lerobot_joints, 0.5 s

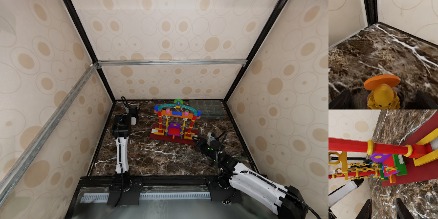R joints 39 39 12 5 6 81, 233 -142 152, 78 50 -37, -21 -35 -91, 29. L joints 1 140 83 27 -33 -18, 596 397 17, 73 54 -42, 60 -80 1, 84. Camera -126 71 897, 65 -2 -76, -2 -100 0
{"right_j1.pos": 39.4, "right_j2.pos": 38.9, "right_j3.pos": 12.3, "right_j4.pos": 4.6, "right_j5.pos": 5.5, "right_j6.pos": 81.1, "right_grip.pos": 32, "left_j1.pos": 1.5, "left_j2.pos": 139.9, "left_j3.pos": 83.4, "left_j4.pos": 27.4, "left_j5.pos": -32.9, "left_j6.pos": -18.2, "left_grip.pos": 93}

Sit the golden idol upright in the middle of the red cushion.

{"right_j1.pos": 39.4, "right_j2.pos": 38.9, "right_j3.pos": 12.3, "right_j4.pos": 4.4, "right_j5.pos": 5.5, "right_j6.pos": 81.1, "right_grip.pos": 33, "left_j1.pos": 1.5, "left_j2.pos": 140.0, "left_j3.pos": 83.7, "left_j4.pos": 27.4, "left_j5.pos": -32.2, "left_j6.pos": -18.2, "left_grip.pos": 94}
